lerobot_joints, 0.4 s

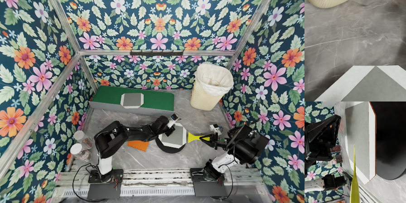R joints -47 92 41 -90 -59 -56, 173 -281 141, 34 88 -33, -12 -31 -94, 7. L joints -57 107 57 20 0 0, 282 -123 118, 48 -73 -50, -84 -54 -1, 0. Camera -146 42 898, 64 -2 -77, -2 -100 1
{"right_j1.pos": -46.8, "right_j2.pos": 91.9, "right_j3.pos": 41.3, "right_j4.pos": -90.5, "right_j5.pos": -58.6, "right_j6.pos": -56.1, "right_grip.pos": 8, "left_j1.pos": -56.9, "left_j2.pos": 106.8, "left_j3.pos": 57.5, "left_j4.pos": 20.1, "left_j5.pos": 0.2, "left_j6.pos": 0.4, "left_grip.pos": 0}

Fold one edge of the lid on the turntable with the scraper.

{"right_j1.pos": -46.5, "right_j2.pos": 92.4, "right_j3.pos": 41.3, "right_j4.pos": -86.9, "right_j5.pos": -59.2, "right_j6.pos": -56.0, "right_grip.pos": 0, "left_j1.pos": -56.8, "left_j2.pos": 106.6, "left_j3.pos": 56.6, "left_j4.pos": 22.6, "left_j5.pos": 2.1, "left_j6.pos": 0.8, "left_grip.pos": 0}
